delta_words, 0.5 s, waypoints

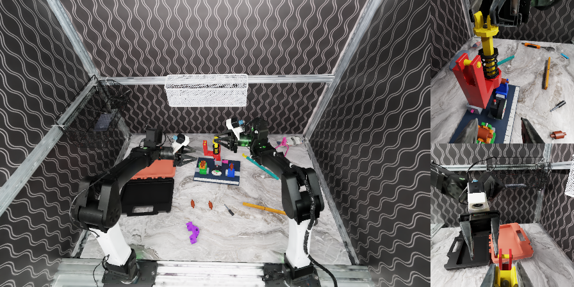R -6 582 537, -99 0 10, 10 1 99, 20. L -115 651 504, 94 32 15, 16 0 -99, 46. Camera 870, -2 75 66, 100 3 0

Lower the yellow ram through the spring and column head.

R down 28 tipnear 2 tipright 1 close 20 L left 1 tipaway 0 open 1
